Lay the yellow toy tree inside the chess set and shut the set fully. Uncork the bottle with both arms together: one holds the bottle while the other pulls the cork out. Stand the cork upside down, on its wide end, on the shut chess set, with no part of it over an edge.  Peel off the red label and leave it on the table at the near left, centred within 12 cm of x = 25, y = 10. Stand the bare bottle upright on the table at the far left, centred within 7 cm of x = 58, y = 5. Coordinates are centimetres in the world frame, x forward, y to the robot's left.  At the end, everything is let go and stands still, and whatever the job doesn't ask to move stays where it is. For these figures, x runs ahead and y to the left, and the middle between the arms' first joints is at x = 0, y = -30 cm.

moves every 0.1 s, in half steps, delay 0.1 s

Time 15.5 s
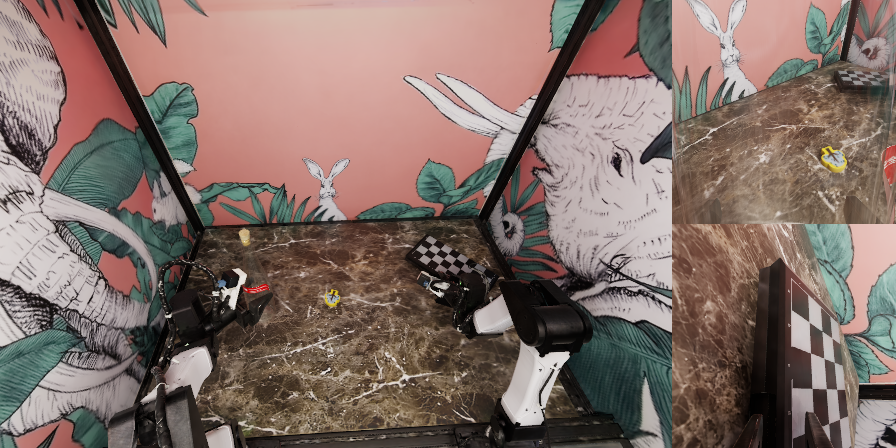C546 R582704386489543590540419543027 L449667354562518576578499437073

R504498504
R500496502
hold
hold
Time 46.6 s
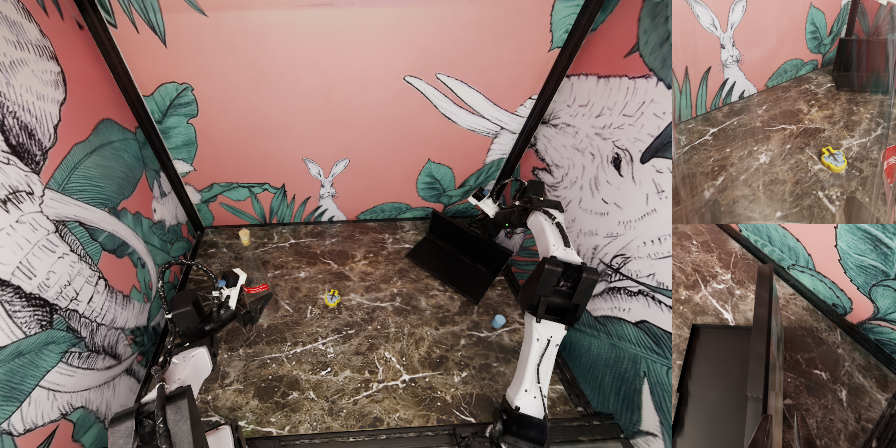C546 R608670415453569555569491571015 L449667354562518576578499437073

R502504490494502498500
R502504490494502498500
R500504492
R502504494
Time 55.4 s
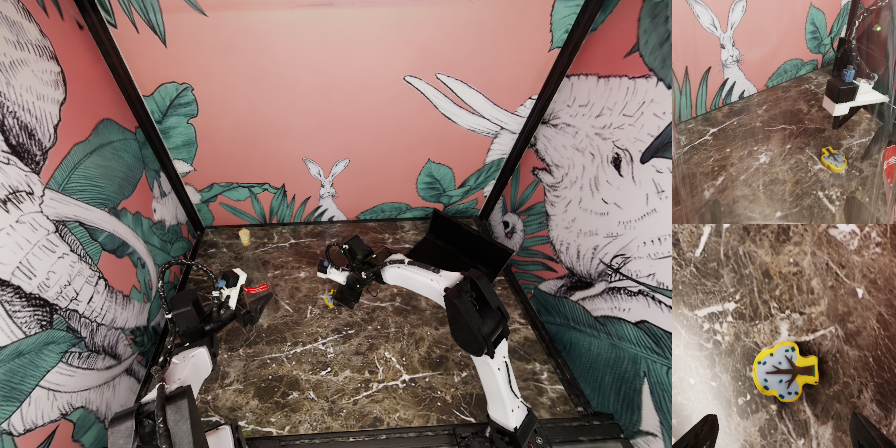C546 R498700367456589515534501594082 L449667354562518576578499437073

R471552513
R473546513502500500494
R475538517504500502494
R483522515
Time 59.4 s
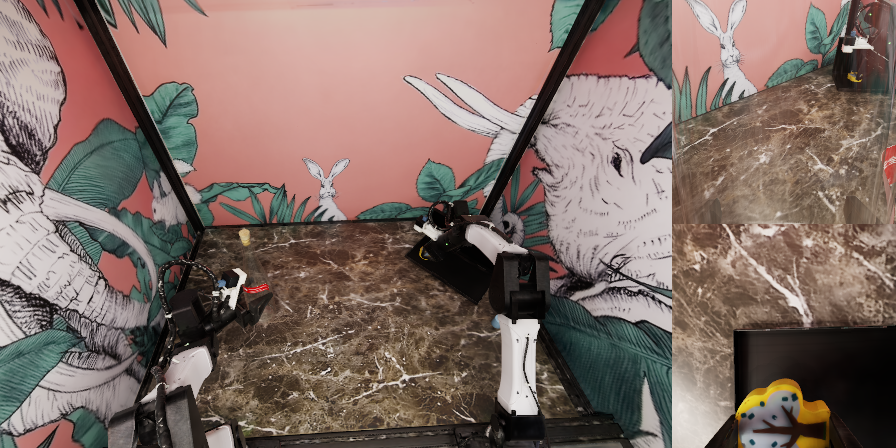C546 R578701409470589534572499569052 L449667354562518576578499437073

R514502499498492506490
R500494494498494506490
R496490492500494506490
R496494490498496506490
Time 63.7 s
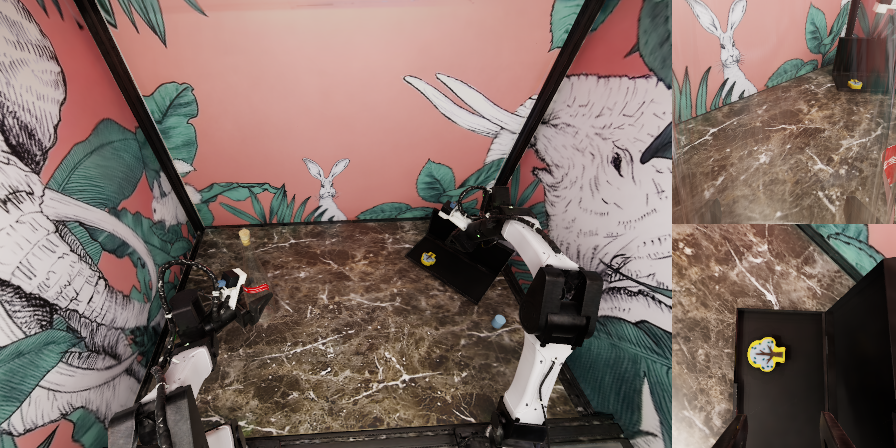C546 R589671401471582549570483570046 L449667354562518576578499437073

R544440508508498494500
R543454524506498496500
R544472538504496498505
R546494542498496498505
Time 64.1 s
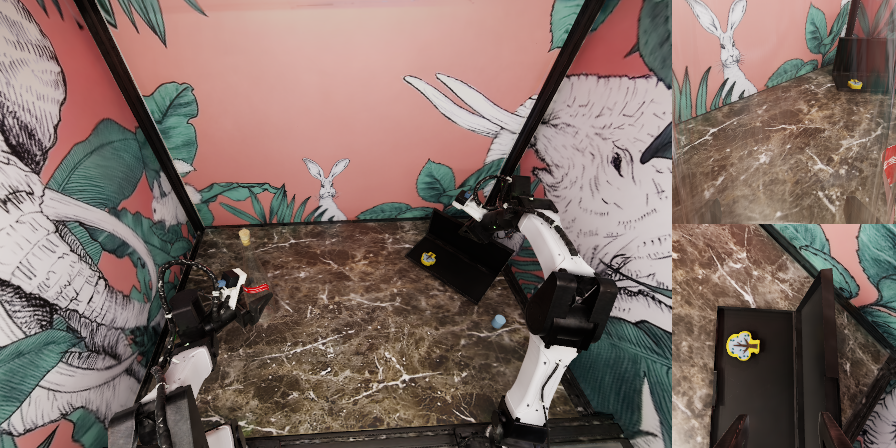C546 R597661403473579555569476568045 L449667354562518576578499437073

R544504538496496500505
R540502534
R521494515
R506490500
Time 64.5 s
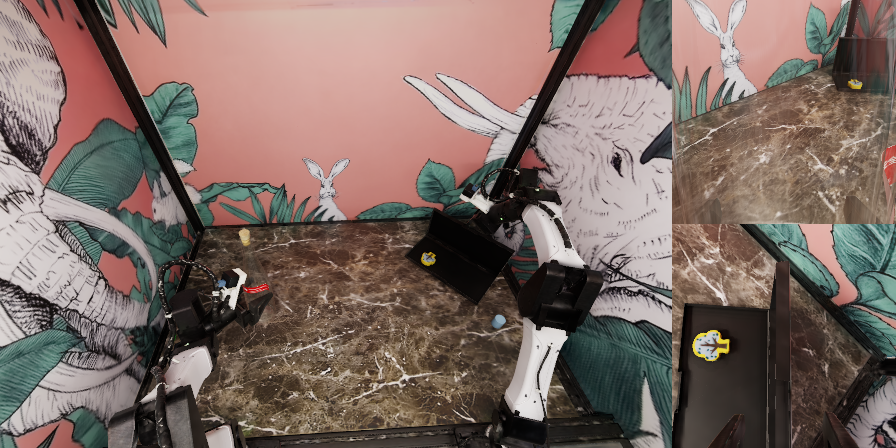C546 R605663412473579555569476568049 L449667354562518576578499437073

R494490490
R492490494
R494488496
R494486498
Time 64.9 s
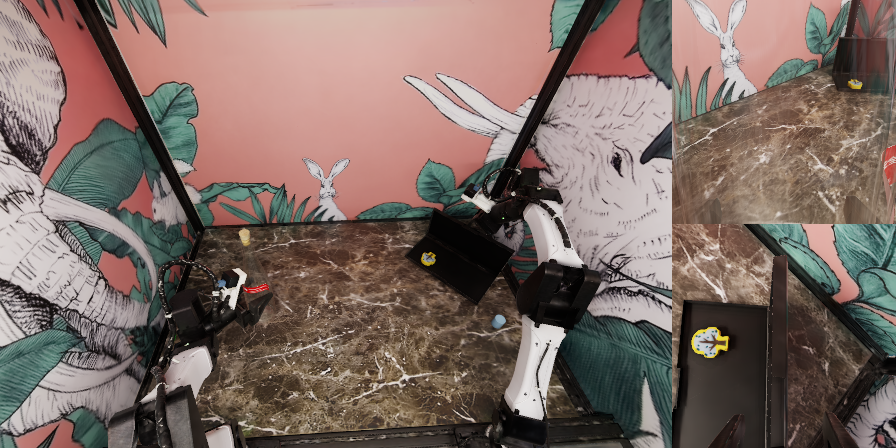C546 R606663411473580553569478569049 L449667354562518576578499437073

R496486500
R496488500
R498494500
hold
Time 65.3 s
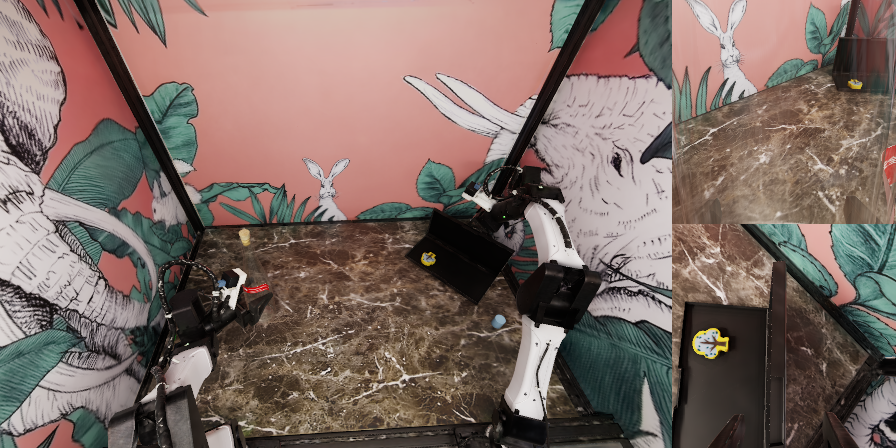C546 R606661411473580554568477569049 L449667354562518576578499437073

hold
R504520502
R506540504
R508560506
R510562510
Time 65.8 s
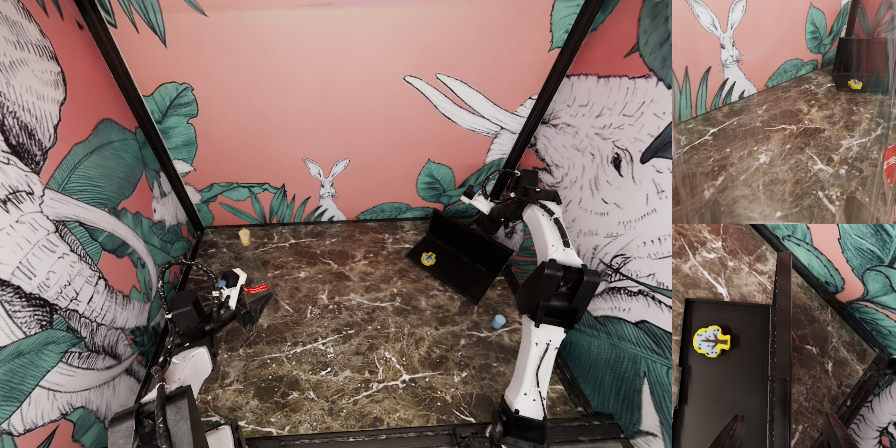C546 R606667411472581551568480570049 L449667354562518576578499437073

R511546517508500496494
R511534521512500497494
R511510519514502497500
R509498514512502497500
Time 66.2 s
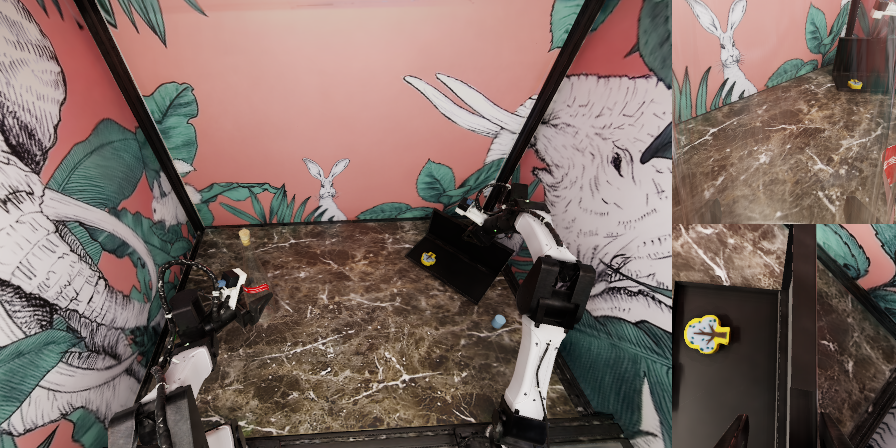C546 R606678411471582549568482571044 L449667354562518576578499437073

R508484510512502497494
R504478506510502496494
R498482496510502496488
R494480492510502494491
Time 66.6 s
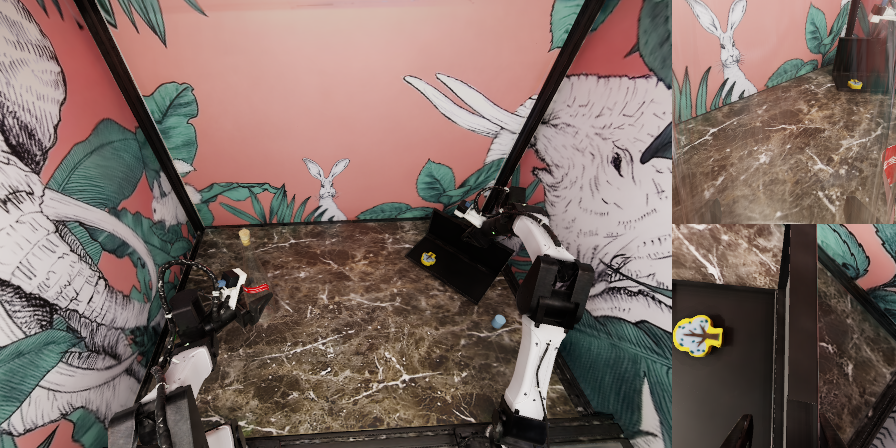C546 R606681412472582550568480571037 L449667354562518576578499437073

R489476485514502491489
R489474485519502489493
R481478481521502485500
R475482483523502481500
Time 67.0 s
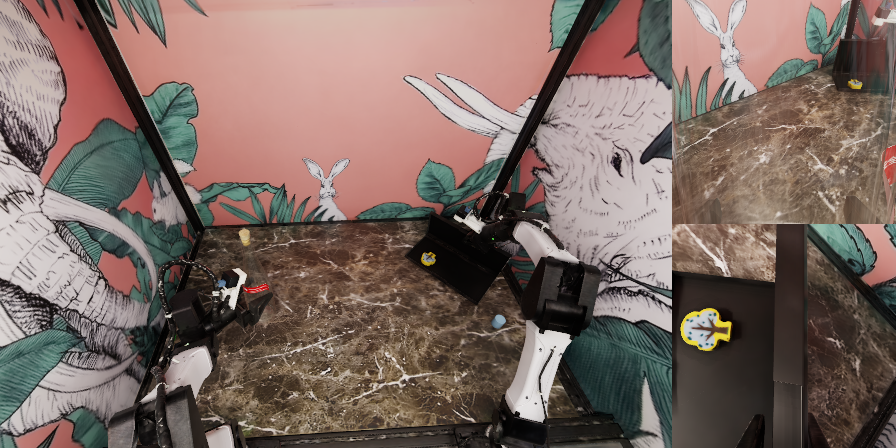C546 R605682408473581552568478570025 L449667354562518576578499437073

R473486485525502479504
R477486489527504479500
R482486493529506479507
R486486497531506477505
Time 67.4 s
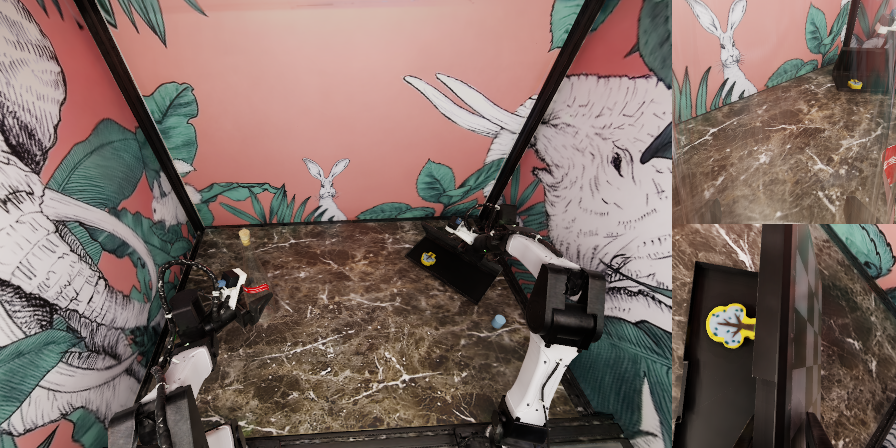C546 R599686401477580555564470571029 L449667354562518576578499437073

R488486499533506478506
R488486501533506478500
R490486504533508480506
R492486506535508480505
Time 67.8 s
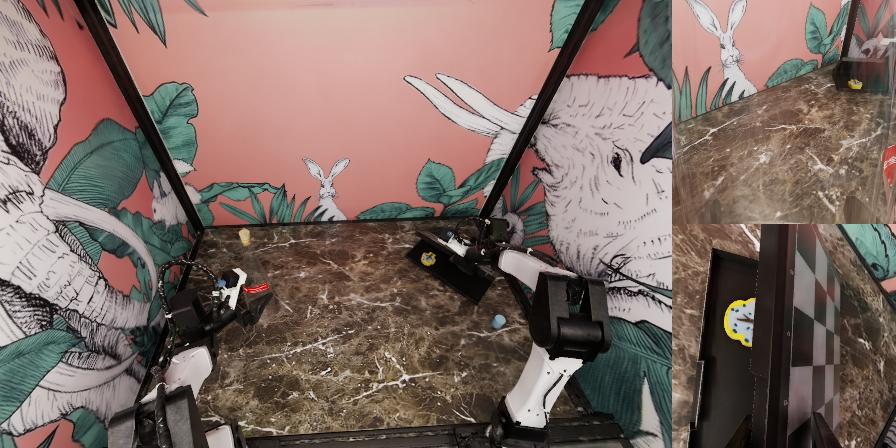C546 R594691397483578561561460569036 L449667354562518576578499437073

R494488508535508480506
R496488508535508480500
R496490510537506480500
R495490512537506480500
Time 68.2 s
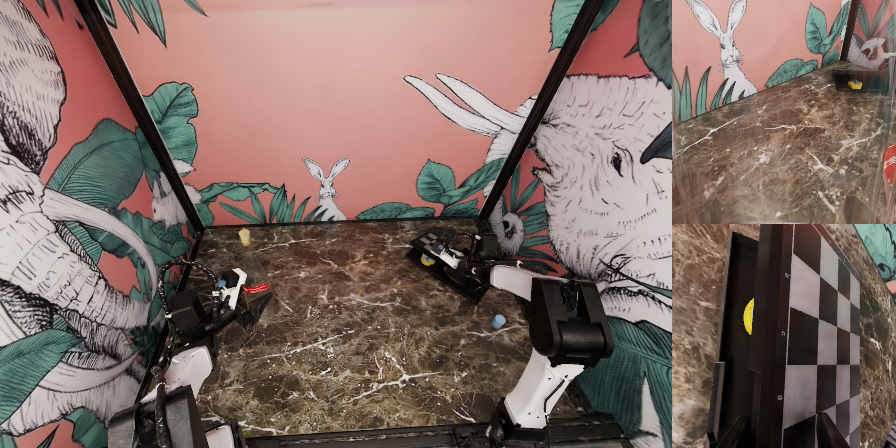C546 R591698393488575566557451566042 L449667354562518576578499437073

R497488514539506480500
R499486518539506480500
R503484522537506482500
R505486522533506484500
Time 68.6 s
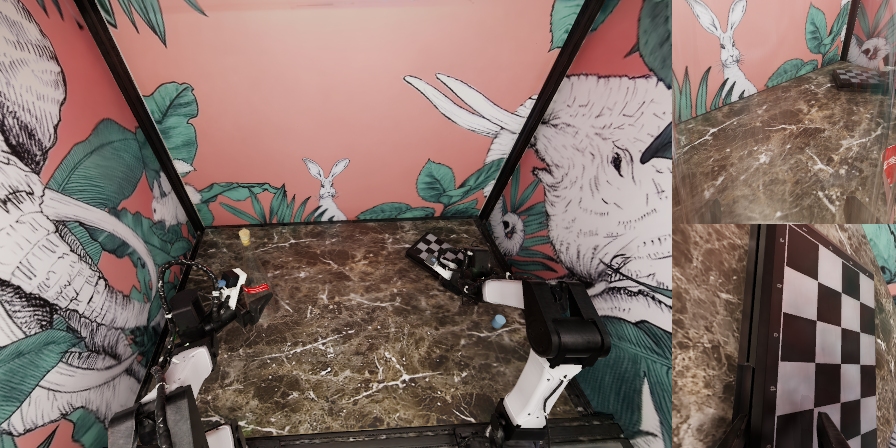C546 R588703390493569572553442561042 L449667354562518576578499437073

R507488522527506485500
R509494518521506489500
R508490506516508491500
R504488494514508493500
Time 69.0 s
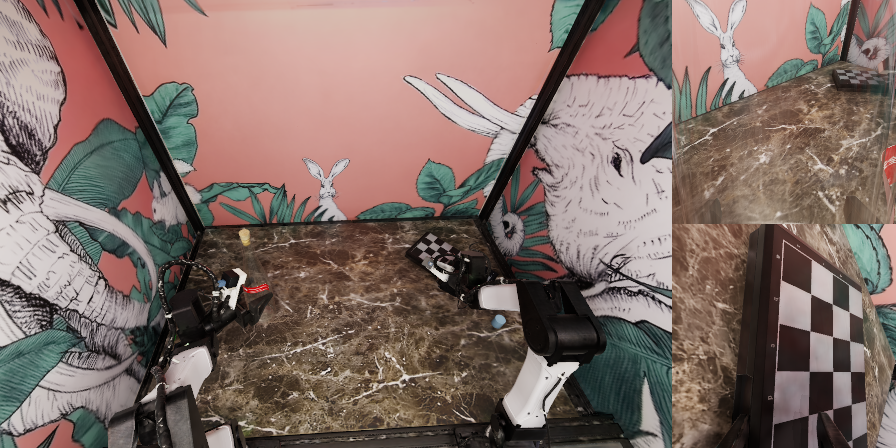C546 R587703391494563577550435557042 L449667354562518576578499437073

R495488484510508492500
R485482477510506494500
R481464477510504498500 L504502498496504508490
R483448479512504505500 L508504498489506515490
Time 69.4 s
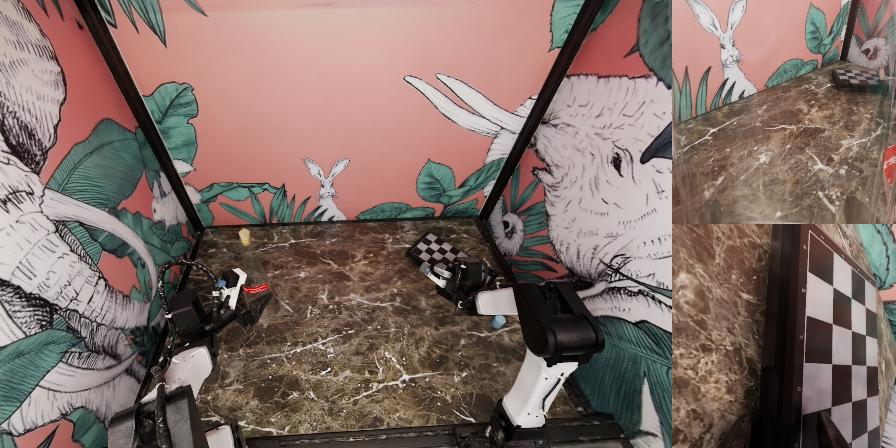C546 R585706387497564577548434557042 L449667354562519576577499437073

R495418484509500516500 L514504499479512529490
R501402482503494528500 L518500501472516541490
R475402473505488518500 L522506495466518548490
R448406467512484505500 L525524483459520552490
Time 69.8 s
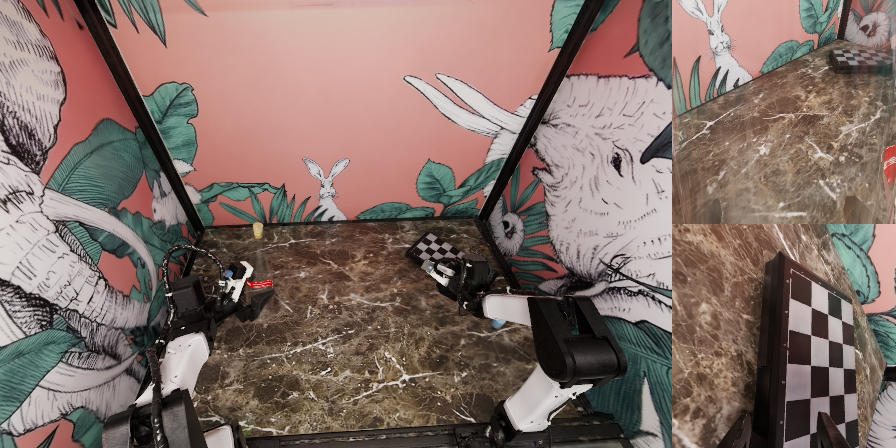C546 R584695384490561579551435556042 L450665356563532571574505433073

R408420457521480483500 L523544473451518552490
R384432448528478467500 L520556469445518551490
R389442445532482456500 L518554467443518553490
R402436453538490452500 L514542469447518553490
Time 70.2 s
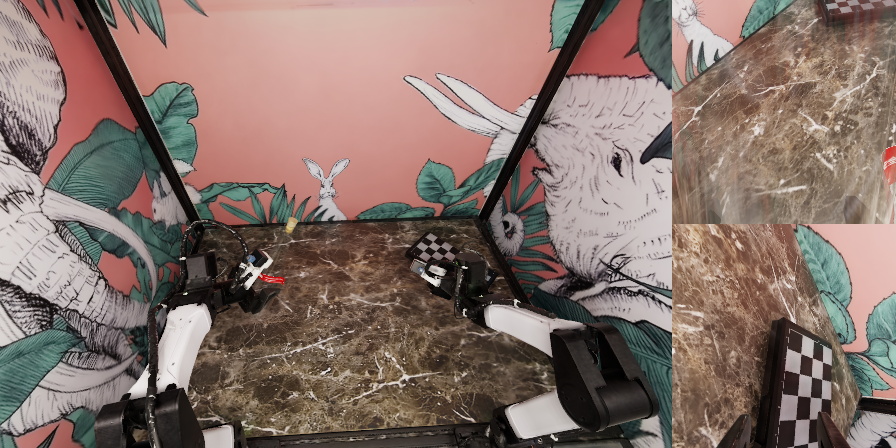C546 R566683377480554582538427557042 L455666357558558558564511424073

R412422462546494450500 L514534467449518554490
R414414466550496450500 L510532464449518554490
R416410466552496452500 L508532462447516555490
R416408466552496452500 L504532460447516555490
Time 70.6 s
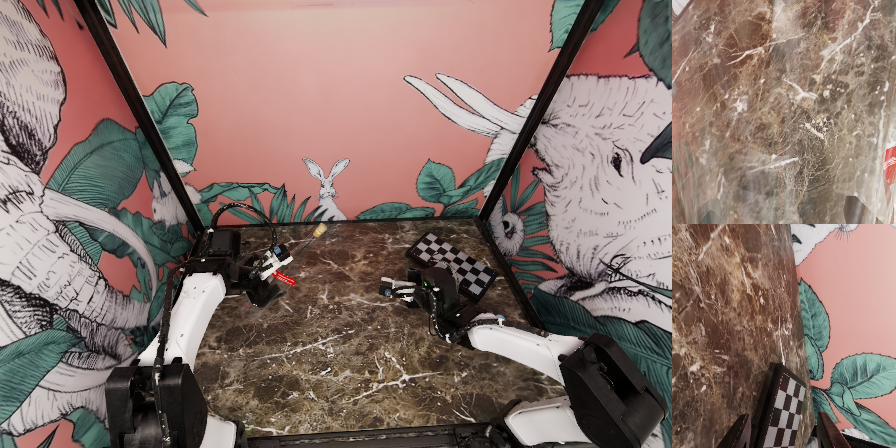C546 R545676368479545587509413548042 L459668358545580540553512416073

R413402468554496455500 L500530458447516557490
R409396472554496457500 L496528454447516557490
R415402482550500464500 L490524451449512554490
R425410486541504472500 L487520447454510548490
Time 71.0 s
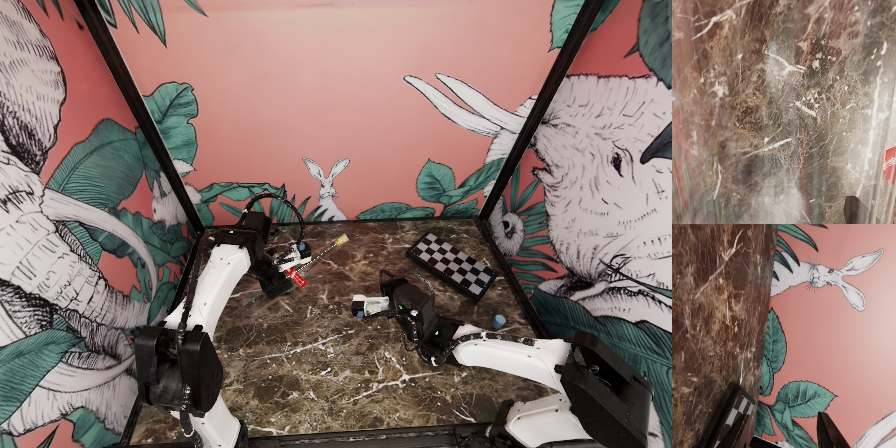C546 R526667360476531592482405527042 L464670359527594522542509410073

R442424497531510483500 L477516445462504536490
R452432502520512493500 L473512447471502527490
R478450507514514501500 L470508449475500519490
R498466506510514502500 L474506457477498515490
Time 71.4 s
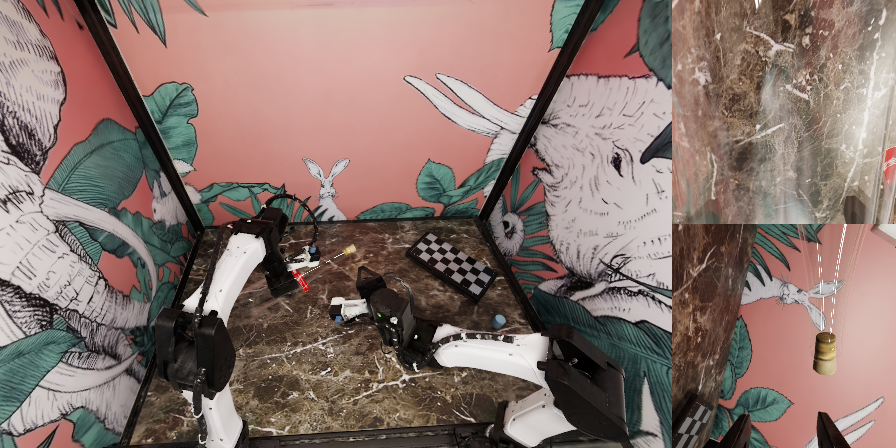C546 R513658358475522594471405514042 L464672357515598512538506408073

R510484504506512502500 L480506461479498511490
R510488502506510502500 L480506463481498511490
R508488502506508502500 L484508463482500509490
R508488502506508504500 L488506467484500507490
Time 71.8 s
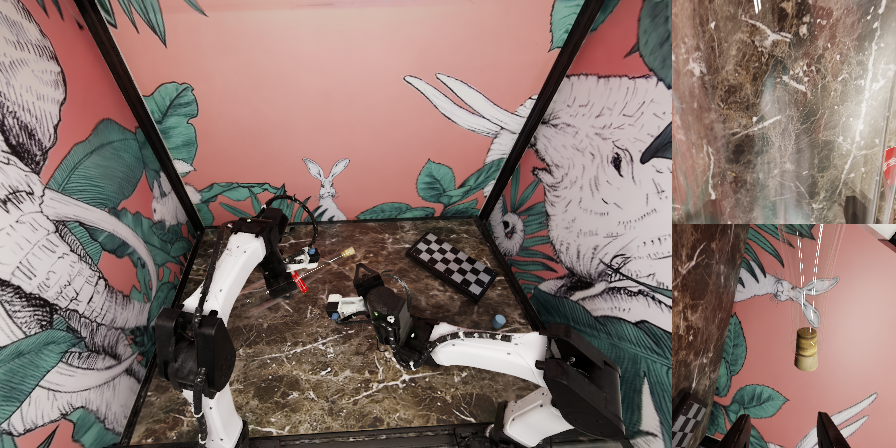C546 R513657358478520595471405513042 L463672356512599510538504408073

R504488502504508504500 L491504474488500505490
R502490502504504504500 L495502482492500504490
R500490500 L497500488
R500490502 L498500492
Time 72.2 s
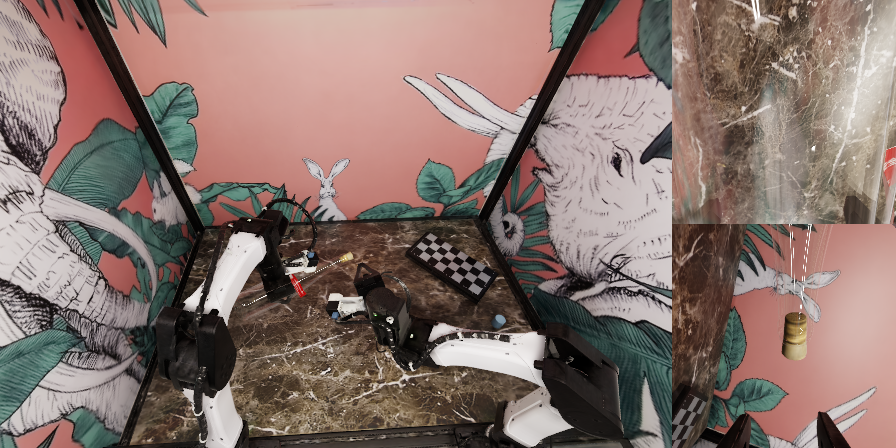C546 R514656358480519596471405513042 L461673353509599505538501407073

R498492500
R500496500
hold
hold
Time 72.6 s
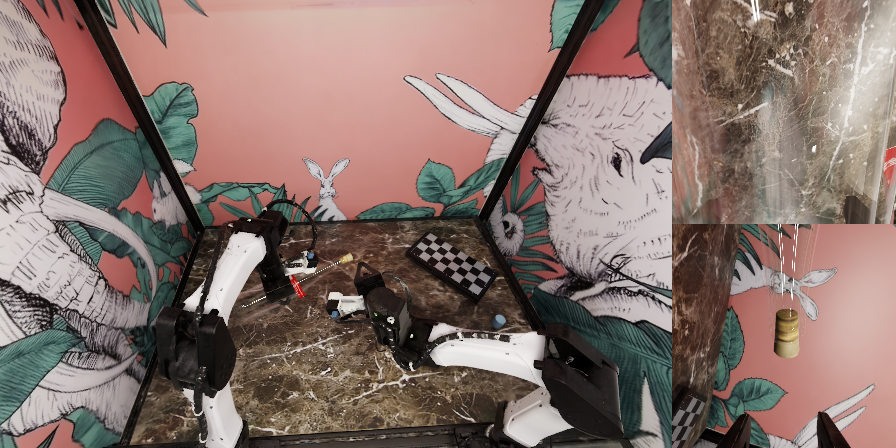C546 R514655358481518596472405512042 L461673352509600504538500407073

R485502513
R471506529
R462512542
R464518546500500498500
R476516545
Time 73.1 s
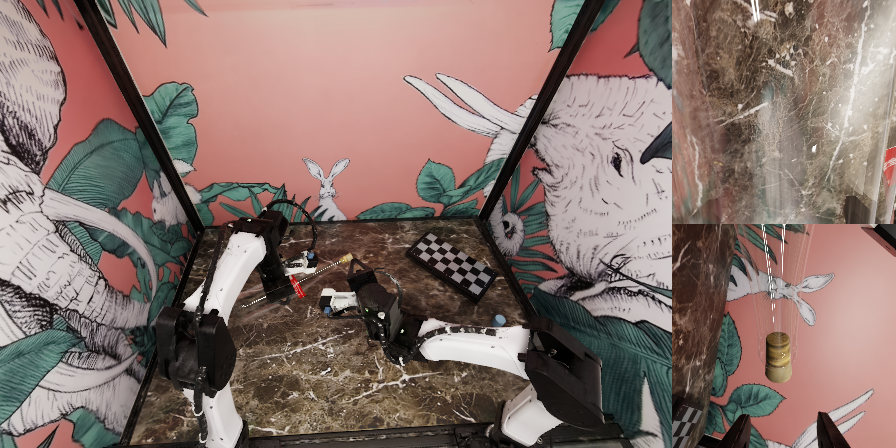C546 R509656362480518596473405512042 L461673352509600504538500407073

R486510545
R492508544
R492508544
R495510530
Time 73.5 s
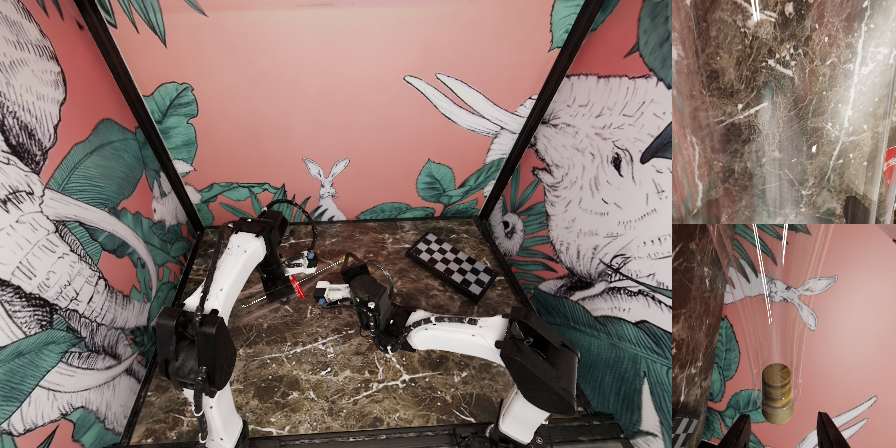C546 R506657368481517597473405512042 L461673352509600504538500407073

R495508518
R498506508
R498506508
R500506508
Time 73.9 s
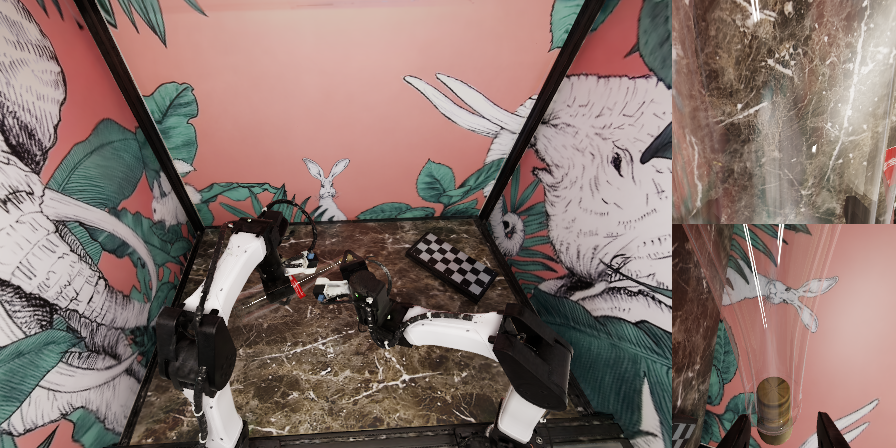C546 R506658370481517597472405512042 L461673352509600503538500407073

R500506508
R500506506
R500504504
R500502502500498498494
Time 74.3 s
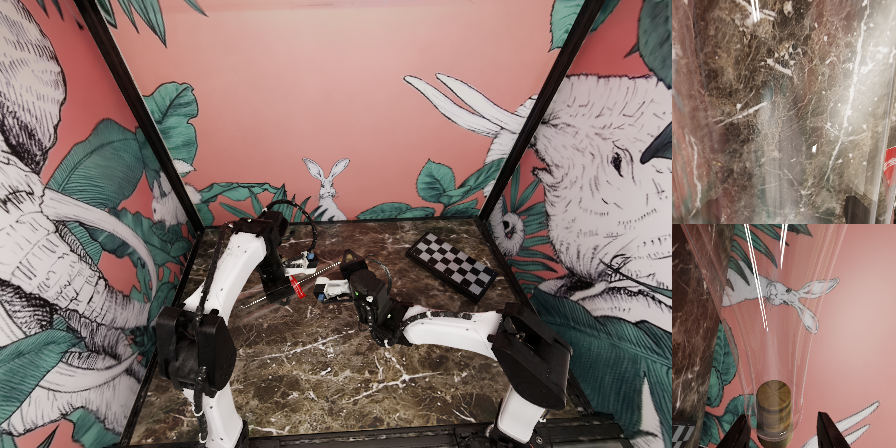C546 R506658371480518596472405512042 L461673352509600503538500407073

R500502502500500498494
R500500502500500500487
R500500500500500500487
R502500498500500500487
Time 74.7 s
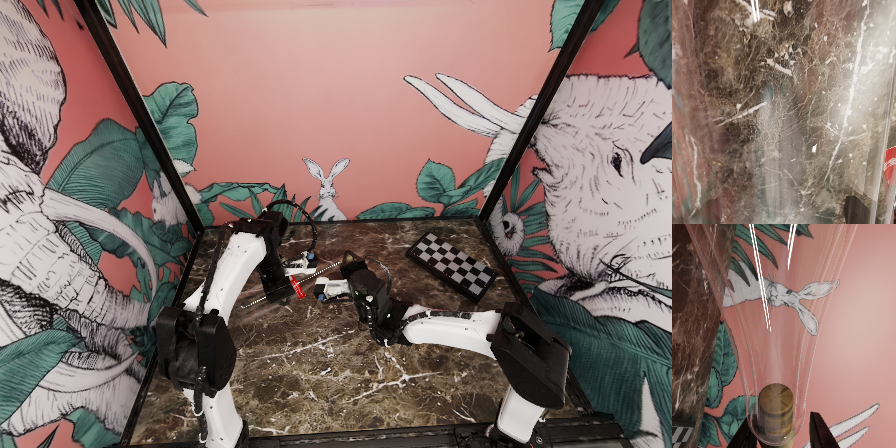C546 R506659372480518596471405512030 L461673352509600504538500407073

R500498498500500500487
R516494503500504500487
R532492510502506500494
R547488516502510500494
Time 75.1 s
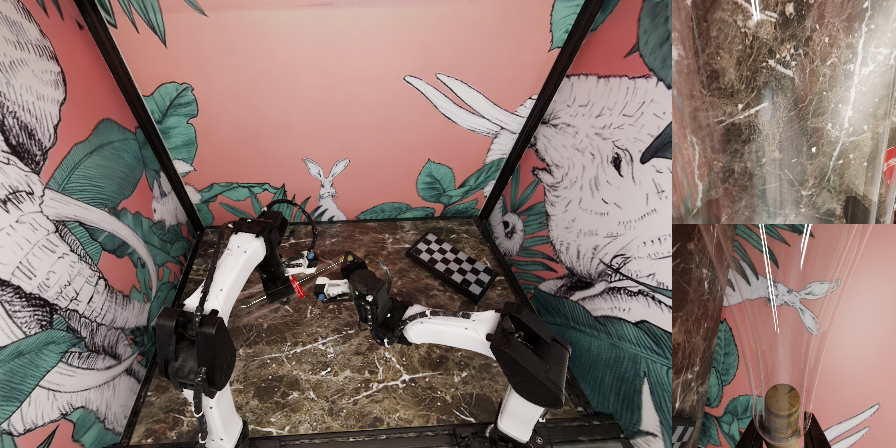C546 R506659372480518596471405512026 L461673352509599504538500408073

R563482523504514500494
R579480526504518500504
R593478529504522500500 L496500496
R605478533504524498500 L494502490496504502490
